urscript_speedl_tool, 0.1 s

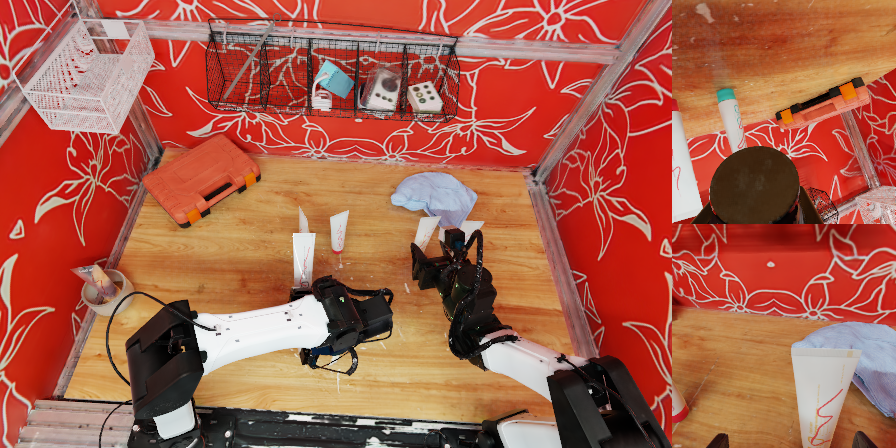R 224 732 445, -23 21 95, 97 6 22, 66. L -47 739 337, -36 61 71, -93 -31 -21, 34. Camera 883, 2 83 56, 100 -3 0

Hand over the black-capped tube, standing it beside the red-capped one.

speedl(in_tool([0.034, -0.100, -0.005, 0.14, -0.21, 0.09]), a=5) # right
rq_move(74) # right
speedl(in_tool([0.000, 0.000, 0.000, 0.00, 0.00, 0.00]), a=5) # left
rq_move(244) # left
